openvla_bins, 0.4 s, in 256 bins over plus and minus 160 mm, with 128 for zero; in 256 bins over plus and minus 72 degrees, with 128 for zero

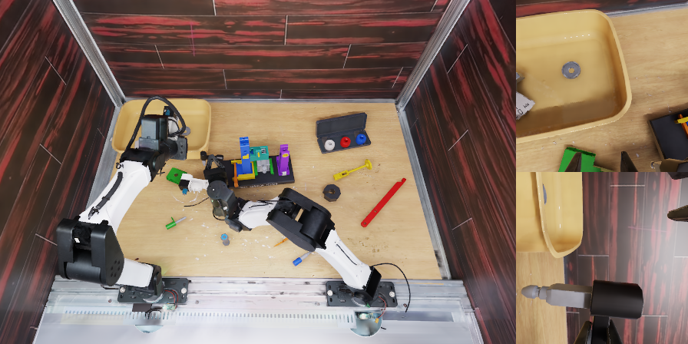R -148 -41 1002, -25 -83 50, -1 -52 -86, 12. L -245 -95 963, 11 -29 95, 99 13 -8, 28. Camera 981, -1 -49 -87

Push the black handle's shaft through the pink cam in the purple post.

128 126 128 130 128 127 0 128 128 128 128 128 128 77
